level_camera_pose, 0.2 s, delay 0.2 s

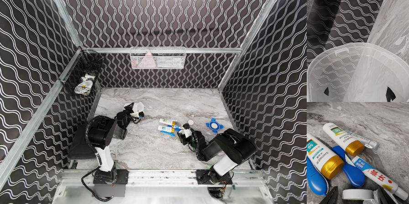R 207 860 411, -41 47 78, 88 0 47, 53. L -135 773 563, 36 15 92, 37 88 -29, 76. Camera 886, 0 78 63, 100 0 0
R552715353459547578588500547053 L466693391536515592537588471076

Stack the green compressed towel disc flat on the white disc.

R552715353459547578588500547040 L466693391536515592537588471034
